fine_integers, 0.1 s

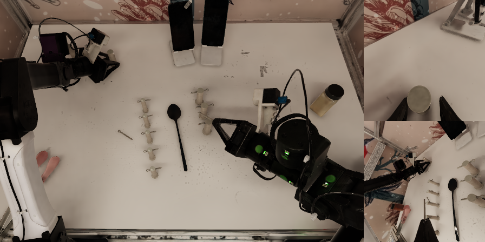R 256 -46 189, 65 69 -31, 21 -56 -80, 3. L 559 264 27, 60 -62 -51, -71 -70 0, 40. Camera 9 30 700, 44 1 -90, 1 -100 -1
25627,-4552,18870,-19789,1836,-8841,271,55870,26419,2747,22454,-9423,12862,4031

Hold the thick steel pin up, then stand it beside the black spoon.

25627,-4552,18870,-19789,1836,-8841,0,56063,26638,2557,22723,-9227,12834,4118
